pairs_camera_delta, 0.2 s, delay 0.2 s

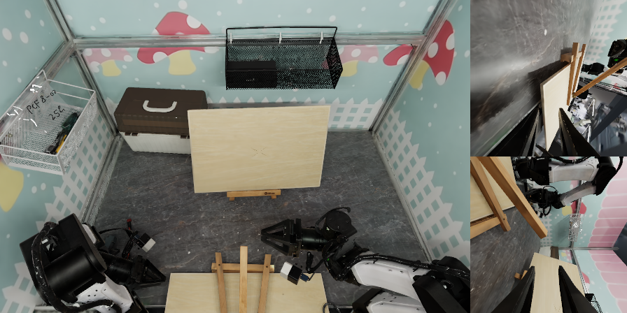R 84 214 737, -99 -4 14, -8 -69 -72, 35. L -217 351 775, 83 42 37, 56 -56 -61, 30. Camera 880, 0 -64 -77

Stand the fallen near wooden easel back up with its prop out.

R: position x=-16 y=+13 z=-4 rotation rx=+16.1 ry=-1.0 rz=-1.8 grip=+1 | L: position x=+0 y=+0 z=+0 rotation rx=+0.0 ry=+0.1 rz=+0.0 grip=+1
